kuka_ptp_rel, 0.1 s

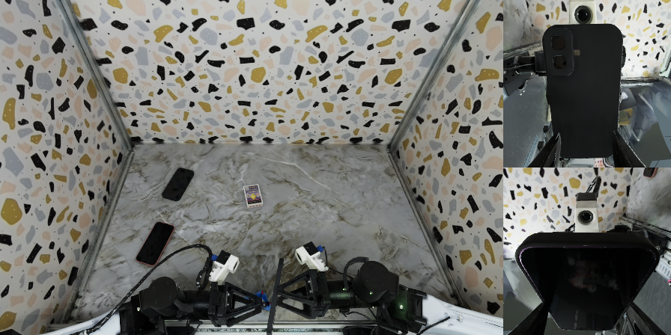R joints 68 36 21 12 -24 90, 44 -14 257, -1 100 -6, -1 -6 -100, 74. L joints -69 21 12 13 22 -93, 26 46 255, -2 -100 6, 0 6 100, 45. Camera -138 62 889, 65 -1 -76, 0 -100 1

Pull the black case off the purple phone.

R: GRIP(49.4)
L: PTP_REL {A1 -1.34, A2 -0.09, A3 0.03, A4 -0.16, A5 -1.37, A6 0.09}
L: GRIP(45.6)
